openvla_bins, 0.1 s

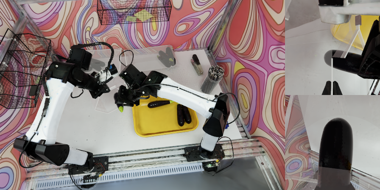R -107 36 718, -63 40 66, 77 35 53, 28. L -160 -23 697, 44 23 87, 52 73 -45, 1. Camera 865, -3 -50 -86

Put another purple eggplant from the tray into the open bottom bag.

128 128 128 128 128 128 49 128 128 128 128 128 128 0
